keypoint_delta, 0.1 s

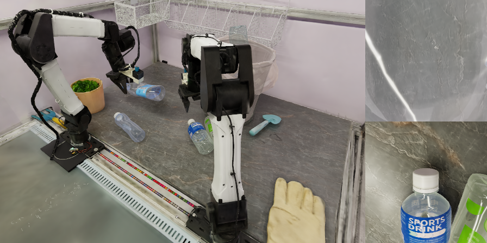R 43 446 635, -1 99 11, 95 -3 32, 59. L -231 451 778, 21 98 -5, -54 7 -84, 29. Camera 577, 0 63 78, 100 0 0

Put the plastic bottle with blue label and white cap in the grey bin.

R495521509499503499510499503 L495484501532495524501498476
